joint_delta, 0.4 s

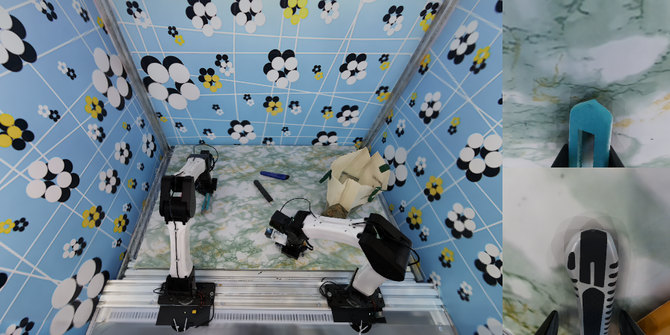R joints 54 97 54 -50 0 -11, 157 -93 13, -2 -3 -100, 91 -42 0, 46. L joints -2 128 100 -62 0 -2, 425 287 16, -1 0 -100, -1 -100 0, 27. Camera -120 71 885, 64 0 -77, 1 -100 0

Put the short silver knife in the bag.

R498503494524499503501 L501500493505502500513
